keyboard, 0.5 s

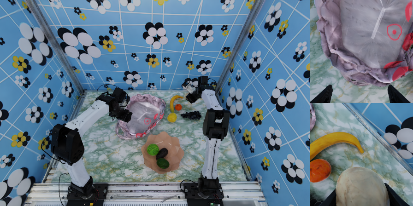R 262 777 705, -20 81 56, 72 -27 64, 63. L -197 744 498, 10 96 27, 93 1 -37, 85. Camera 888, 0 77 64, 100 0 0

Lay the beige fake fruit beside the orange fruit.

R> a1 f26 x40
